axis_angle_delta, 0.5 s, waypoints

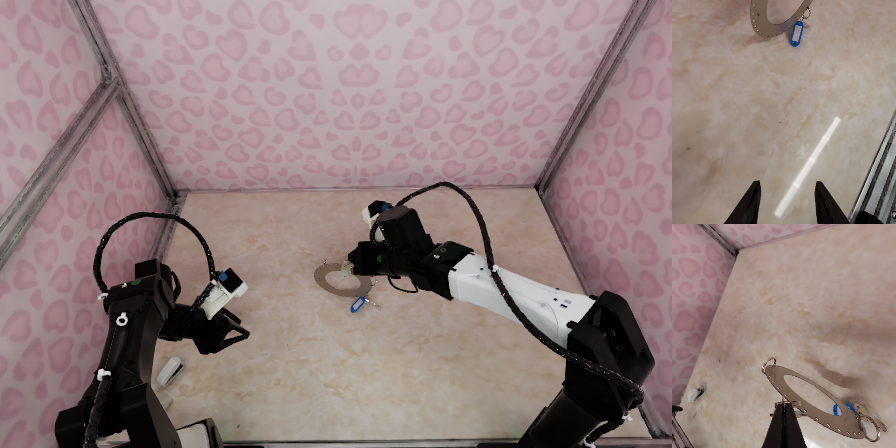R 358 25 196, 50 59 -63, 31 -80 -51, 1. L 221 261 148, 22 -63 -74, -76 -59 27, 39. Camera -123 56 879, 64 1 -77, -1 -100 -1

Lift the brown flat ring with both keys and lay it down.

right position: 4.4 -2.3 4.4; rotation: -0.57 -0.50 0.65 14.1; gripper: 0.0
left position: 0.1 0.0 -0.1; rotation: 0.34 -0.83 -0.44 0.3; gripper: 4.0
